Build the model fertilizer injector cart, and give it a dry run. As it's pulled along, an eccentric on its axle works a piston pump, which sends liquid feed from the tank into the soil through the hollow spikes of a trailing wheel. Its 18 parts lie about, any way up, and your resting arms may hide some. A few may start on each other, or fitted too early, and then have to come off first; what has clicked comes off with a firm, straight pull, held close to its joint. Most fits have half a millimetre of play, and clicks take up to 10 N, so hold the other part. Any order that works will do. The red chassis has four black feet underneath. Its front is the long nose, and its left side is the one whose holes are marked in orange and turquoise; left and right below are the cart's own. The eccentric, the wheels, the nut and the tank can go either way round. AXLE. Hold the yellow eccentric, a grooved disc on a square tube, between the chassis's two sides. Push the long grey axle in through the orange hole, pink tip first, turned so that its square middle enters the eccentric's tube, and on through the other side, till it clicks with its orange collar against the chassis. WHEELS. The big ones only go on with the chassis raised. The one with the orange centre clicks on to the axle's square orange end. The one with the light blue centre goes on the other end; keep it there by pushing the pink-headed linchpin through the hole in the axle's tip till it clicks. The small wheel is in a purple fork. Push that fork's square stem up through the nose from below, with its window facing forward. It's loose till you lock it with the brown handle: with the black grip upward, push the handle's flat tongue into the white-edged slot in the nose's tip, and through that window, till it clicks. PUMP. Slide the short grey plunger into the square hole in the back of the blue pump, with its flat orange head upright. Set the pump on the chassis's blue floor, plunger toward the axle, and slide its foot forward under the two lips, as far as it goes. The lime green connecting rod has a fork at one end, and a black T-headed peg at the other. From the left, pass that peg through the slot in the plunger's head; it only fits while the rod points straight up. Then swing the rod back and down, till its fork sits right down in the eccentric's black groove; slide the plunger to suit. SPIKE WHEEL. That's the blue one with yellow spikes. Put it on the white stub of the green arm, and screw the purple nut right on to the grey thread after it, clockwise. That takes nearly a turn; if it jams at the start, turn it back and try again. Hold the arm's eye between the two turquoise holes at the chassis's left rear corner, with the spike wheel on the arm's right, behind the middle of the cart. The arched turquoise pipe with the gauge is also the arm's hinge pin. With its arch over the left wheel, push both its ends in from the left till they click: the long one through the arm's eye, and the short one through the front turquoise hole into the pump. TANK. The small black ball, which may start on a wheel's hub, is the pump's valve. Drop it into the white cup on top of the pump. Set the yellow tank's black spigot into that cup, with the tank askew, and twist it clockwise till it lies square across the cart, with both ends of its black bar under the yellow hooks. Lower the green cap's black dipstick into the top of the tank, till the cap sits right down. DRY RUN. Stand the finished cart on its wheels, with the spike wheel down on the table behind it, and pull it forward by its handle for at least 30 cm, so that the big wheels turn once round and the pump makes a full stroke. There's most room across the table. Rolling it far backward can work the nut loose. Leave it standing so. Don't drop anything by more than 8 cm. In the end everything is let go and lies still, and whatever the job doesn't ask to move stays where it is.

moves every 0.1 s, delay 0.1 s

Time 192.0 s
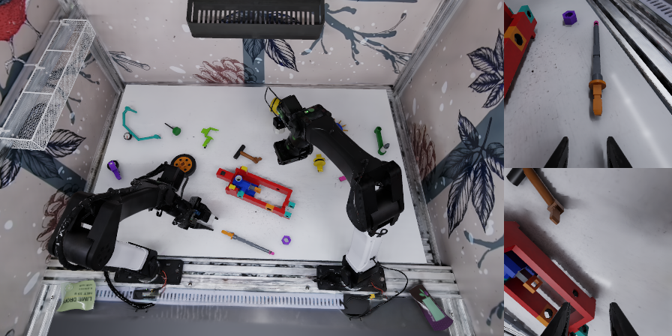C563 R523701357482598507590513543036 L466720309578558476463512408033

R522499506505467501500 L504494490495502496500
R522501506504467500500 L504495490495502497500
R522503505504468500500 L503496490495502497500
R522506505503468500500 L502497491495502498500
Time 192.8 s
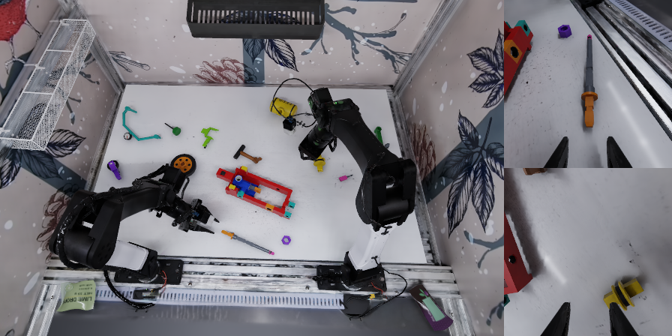C563 R541704364482598507554504584036 L467718306580553472461509408033

R522515504500468500500
R513509502500476501500
R510508502500477501500
R509507502500479501500
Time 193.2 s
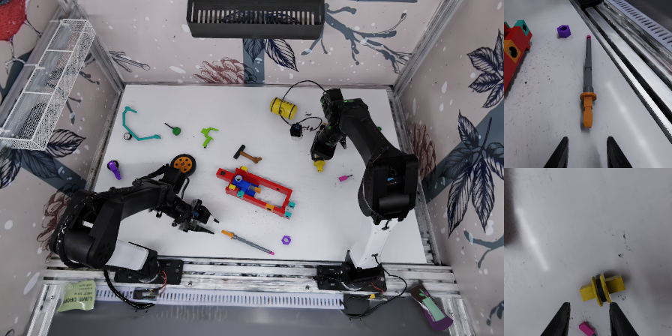C563 R549707365483599504533502594036 L466718306580553472461509408033

R509507503499480501500
R507505502499485501500
R506503502499487502500
R504503501499488502500
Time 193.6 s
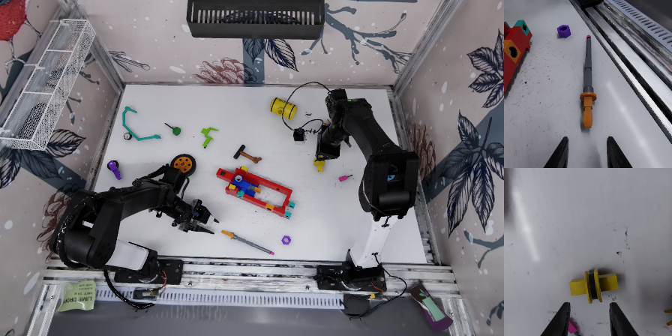C563 R552709366484599503518500598036 L466718306580553472461509408033

R504503501499489502500
R505504502498490501500
R505504502499490501500
R505504502499490501500
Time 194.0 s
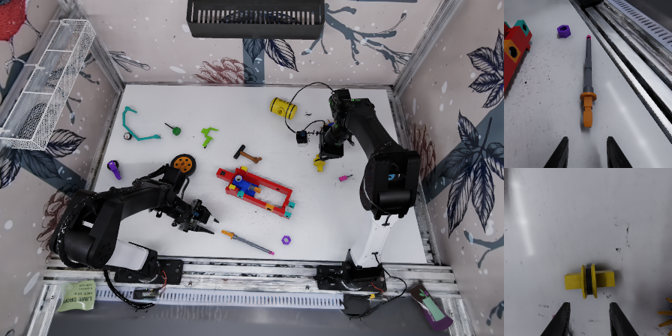C563 R554710367484599502509499600036 L466718306580553472461509408033

R503503500498492501500
R501502499498495502500
R499502499497496502500
R498501498497498502500
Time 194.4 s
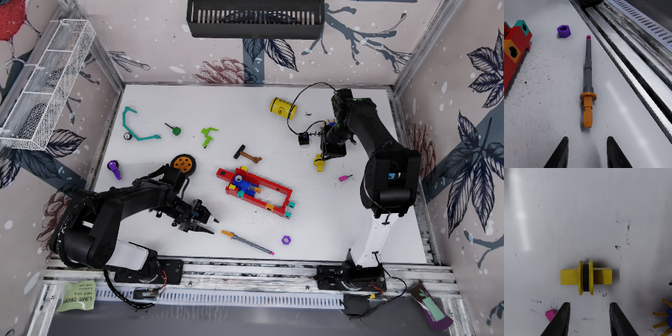C563 R556711368484599502504498600036 L466718306580553472461509408033

R498501498497498502500
R498501498497499502500
R498500498497499502500
R498500497
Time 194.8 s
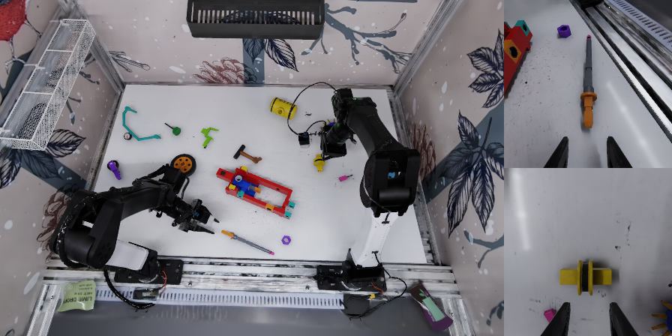C563 R556711368483599501502500600036 L467718306580553472461509408033

R498500498
R499500498
hold
hold
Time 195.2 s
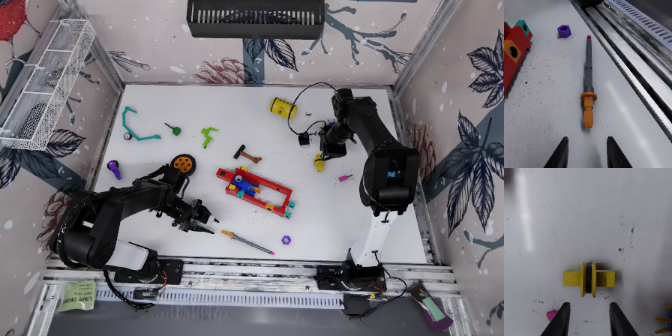C563 R555711367482598499502501600036 L467719306580553472461509408033

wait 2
R500504501501500501500 L504503499
R499508500501500502500 L509506498498500501500
R498514500501500503500 L514510495497500501500
R497519499501500504500 L515514493495499502500
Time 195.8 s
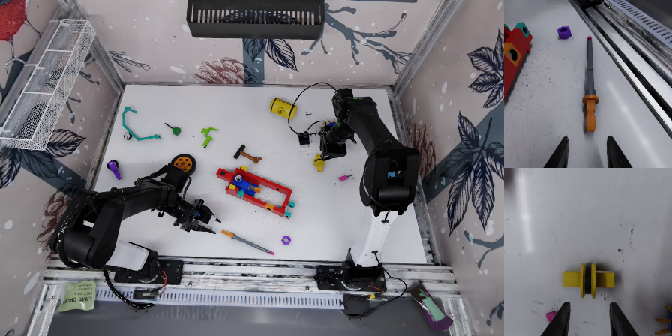C563 R555712367481598499502501600036 L469719306579553470459510409033

R496519500501500504500 L514514494495498502500
R497514501502500503500 L510510498496497502500
R497512503 L508508500498497501500
R497511502 L507507499499497501500
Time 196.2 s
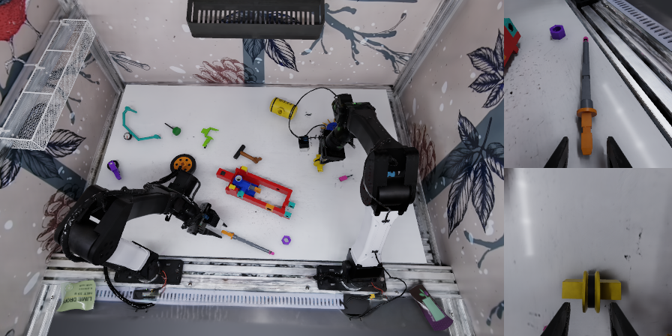C563 R555716366478597499502501600036 L473722304578554468459506409033

R497511501 L506508497
R497512500 L506508497
R497512500 L505507499
R498512500 L505507498
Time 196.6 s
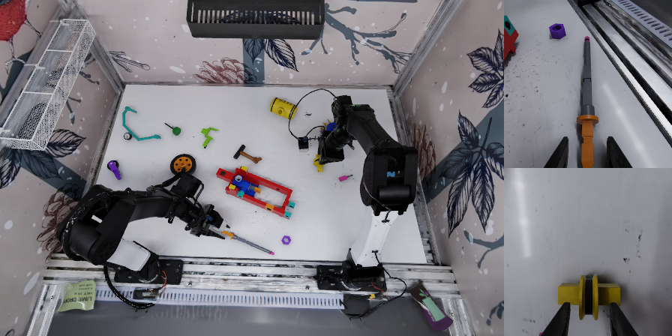C563 R554718367477597500502500600036 L475724303578554469460505409033

R498512499 L505506498
R498510499 L503505498
R498508499 L501504499
R498506499 L500503499
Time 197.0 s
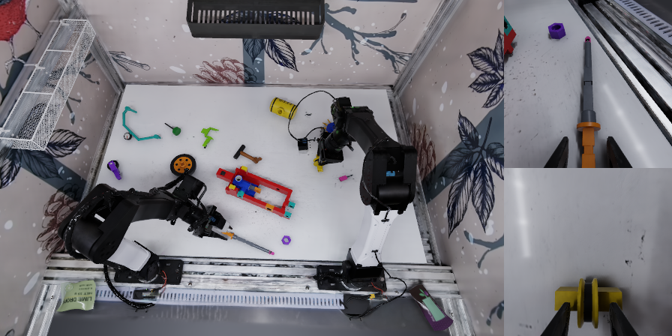C563 R554720367477597500502500600036 L477725303578554469460505408033

R498505499 L499503498
R498505498 L499503497
R499504499 L499503498
R498502499
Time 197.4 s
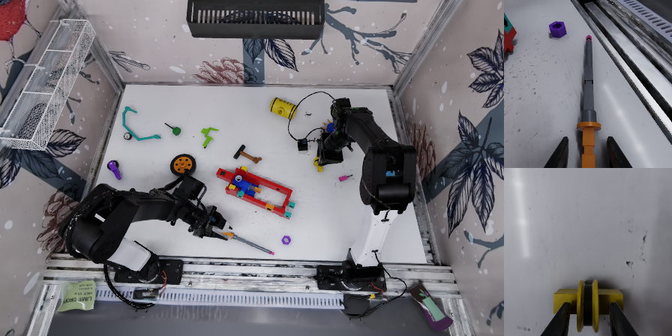C563 R554721367477597500502500600036 L476725302578554469461504408033

R499501500
hold
hold
hold
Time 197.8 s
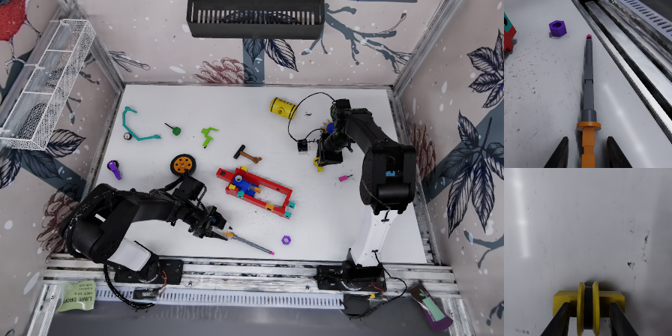C563 R554721367477597501503500600036 L476725303578554470461505408033

hold
R499499500499500500464 L500500499499500500468
R499499500499500500464 L500500499499500500468
R500499500500500500485 L500500499499500500488
R500499500500500500485 L500500499500501500492
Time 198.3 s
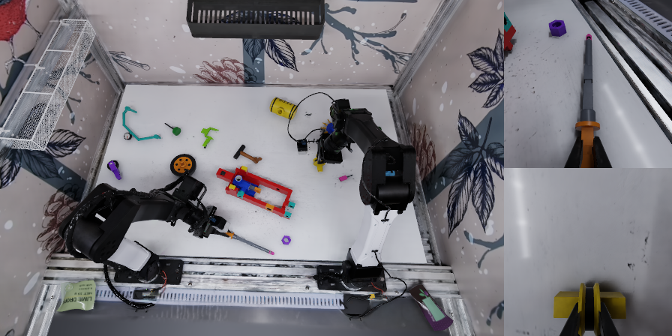C563 R554721367477597500503500600015 L476726303578554470461504408010

R500499500500500500485 L500500500500501500492
L500500500500501500492
hold
hold
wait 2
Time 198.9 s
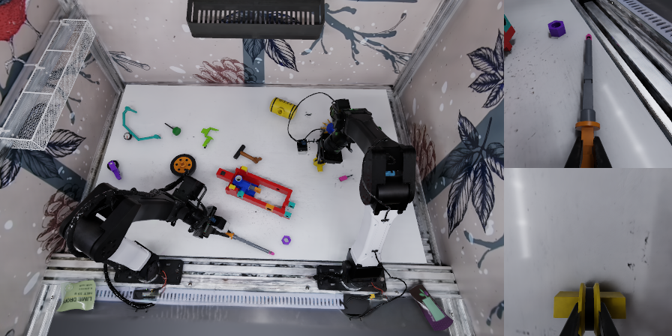C563 R554721367477597500503500600015 L476726302578554469461504408010

hold
hold
hold
R500494500 L500494501
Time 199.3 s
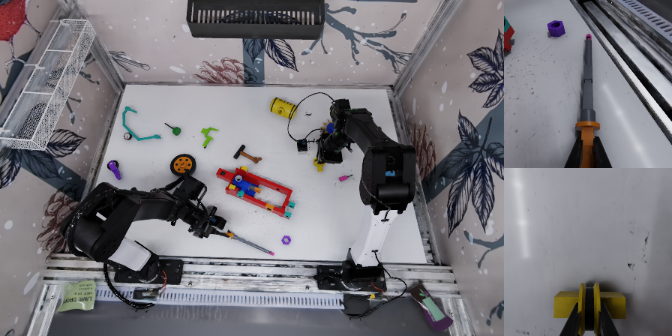C563 R554721367477597500503500600015 L476726302578554469460504408010

R500489500 L500488501
R496478499501501500490 L501476500500497499492
R492470497501502500490 L503465499501494498492
R481463491503505501490 L506454496501488497492
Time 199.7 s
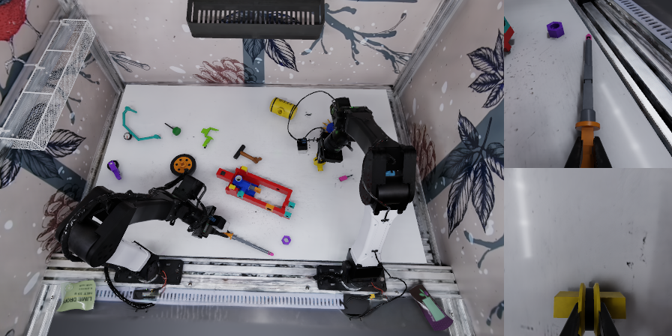C563 R553719366477597499503502600015 L476721302578555470462505408010

R474457487505507502490 L507450491498482498492
R472456485506508503490 L506453487495477499492
R475463483505509503490 L505458488492475500492
R483476485502509503490 L503471494491477501492
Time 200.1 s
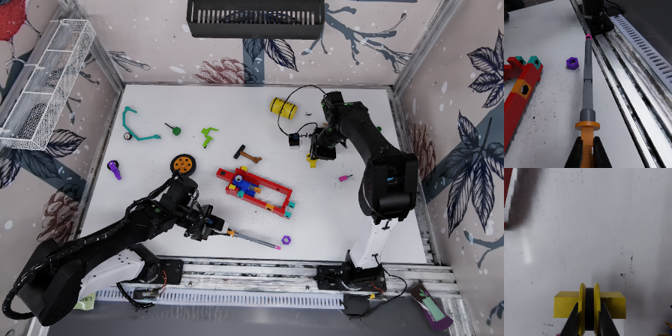C563 R543706364475597505507496600015 L479703298584551485475512404010

R484481484501509503490 L503473497490475501492
R483480485502509503490 L504469499492473501492
R486481487503507503490 L504472502494477500492
R484482487504507504490 L505464506497475497492
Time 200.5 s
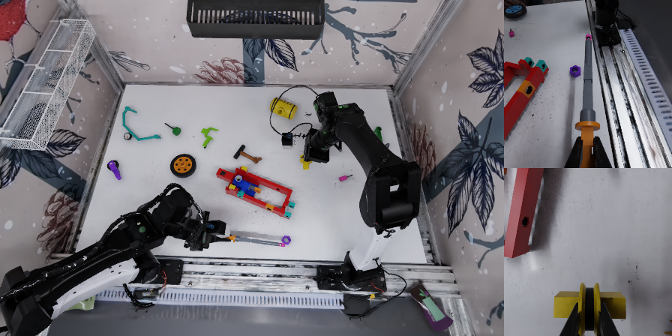C563 R537702359474596506514497599015 L480696292584554495490505401010

R485486486504508505490 L506461509498472496492
R481488484504508505490 L508462503499470496492
R478486486506508506490 L508462505500467494492
R479486490507508507490 L507469510500463493492
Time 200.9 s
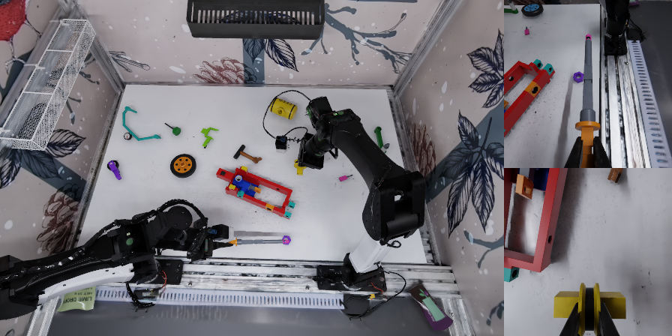C563 R531700352472596507519498598015 L482689287583556508507504400010

R482489492507509507490 L505477514500460492492
R484492494506509507490 L506486515500459491492
R485493494506508507490 L506490515500458490492
R485493495506507507490 L506496514500459487492
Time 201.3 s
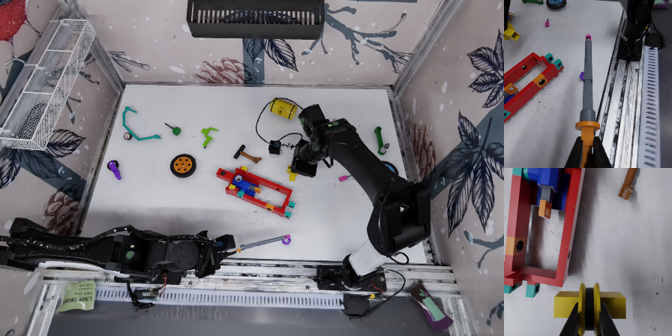C563 R526699347469595509526499597016 L484691283575559529531507405010

R485492495506507507490 L507499512500460485492
R485493495506506507490 L507507510500462483492
R485495495506506507490 L509512507500464482492
R489495499506505506490 L509503507500471481492
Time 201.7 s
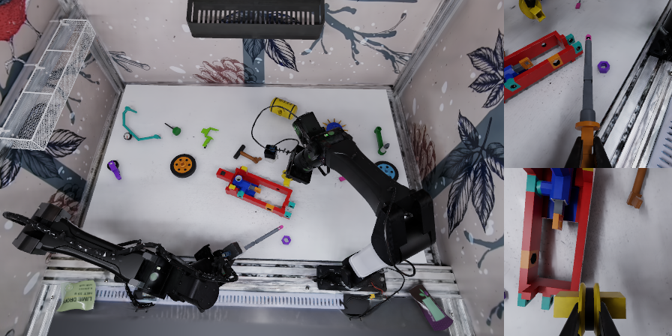C563 R522700342467594511530499595016 L484702283561560552557513419010

R490496500506505506490 L510503505500473480492
R490496501507505507490 L513505502499473479492
R491497500507504507490 L512508499500476482492
R490497499506504507490 L510515498500476484492
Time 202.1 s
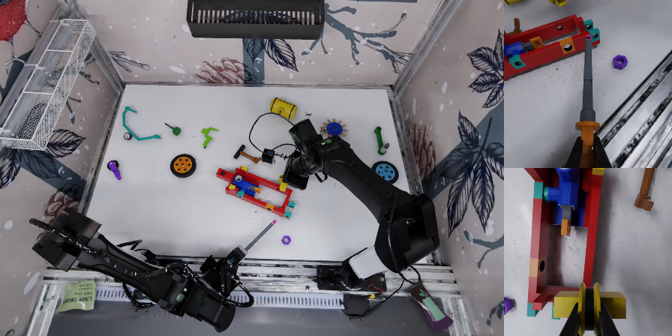C563 R520702339465593512533500594016 L486710281551557564573511433010

R488496500507504507490 L508518498501475485492
R489496501507503507490 L507513499502479486492
R489497500506503507490 L505512502502481487492
R489497501506504507490 L503509505503483488492
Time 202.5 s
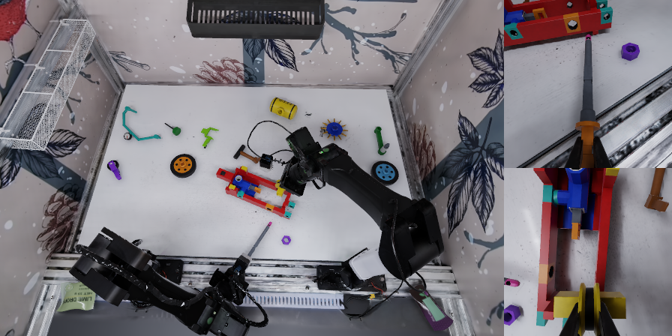C563 R518704336463592513536501593016 L488719279540556572585506448010

R490495502506503507490 L504504506504487490492
R491495502507503507490 L505499513504491491492
R492493504507503507490 L506492520504495492492
R492494504507503506490 L508490522505496493492
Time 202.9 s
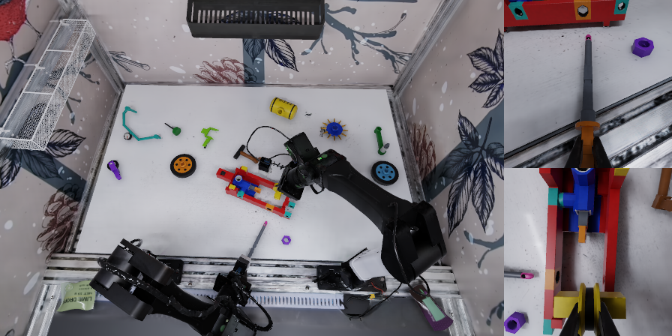C563 R516705334461591514538502593016 L490723279535555575590502456010

R493493505507502506490 L507490521505497495492
R493494504506502506490 L505489514506499495492
R493495503506502506490 L503489510506500495492
R492495503506502506490 L501489508506500496492
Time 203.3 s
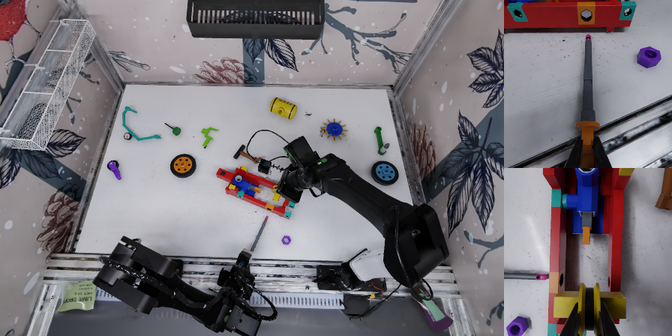C563 R516706333460590514539503592016 L492724282535555576591501458010

R491495502506502506490 L501489508506500496492
R491495503506503506490 L501488508505499496492
R491494503507503507490 L500488509505499496492
R493493505507502506490 L500489508505499496492
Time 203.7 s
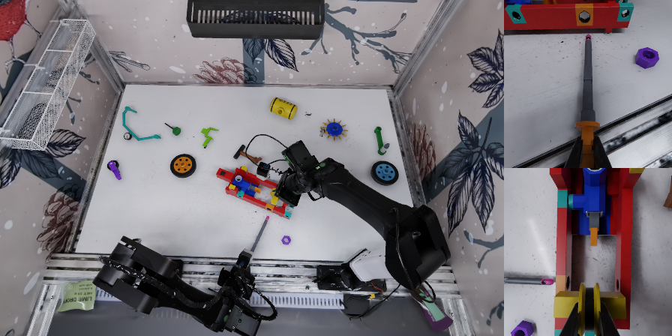C563 R514708331459590514540504591016 L492723283535554577591501458010

R494492507507502505490 L500491506504499497492
R495491509507501505490 L501495503502500498492
R495491509507501505490 L500498501
R496491509507501504490
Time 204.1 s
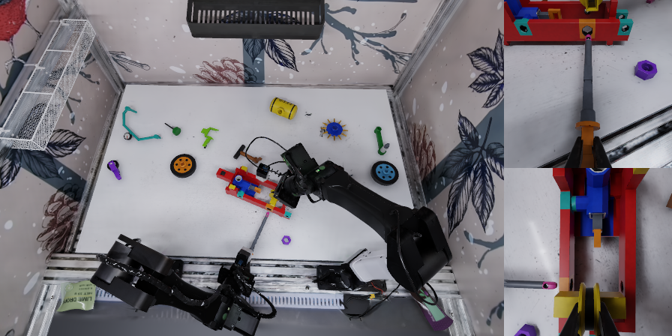C563 R514708330458589515541504591016 L492721284537550579591499458010

R496492508506501504490
R497492508506501504490
R498495506504501502490
R499498504
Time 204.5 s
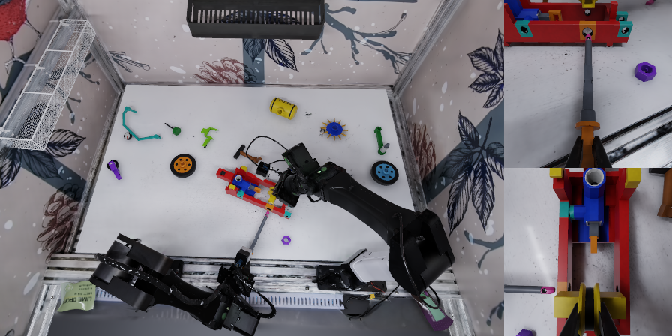C563 R513706332455587520541501591016 L492721285537550579591499458010

R500500503
hold
hold
hold
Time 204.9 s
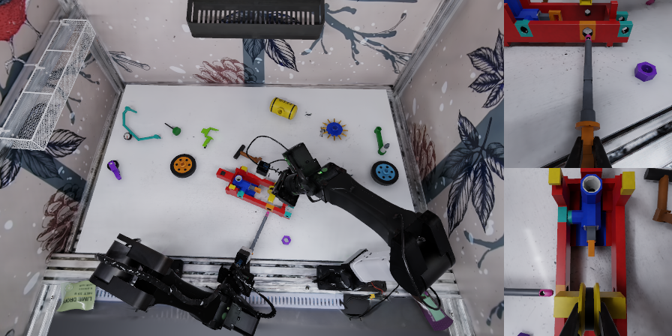C563 R512705332454587521542500591016 L492721285537550579591499458010

hold
hold
hold
R501502500497500501490
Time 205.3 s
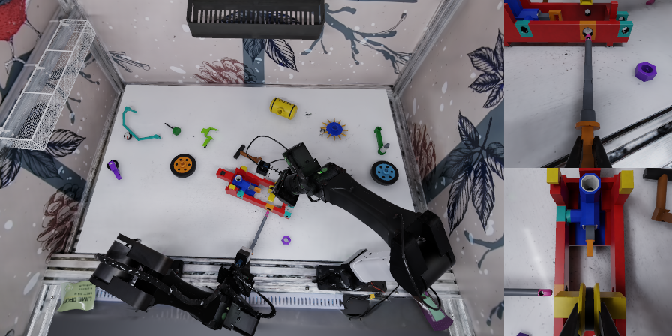C563 R513705333455587521542500591016 L492721285537550579591499458010

R501504499495499501490
R500507499492499503490
R500508498490498504490
R499506497490498504490
R497504496491497504490
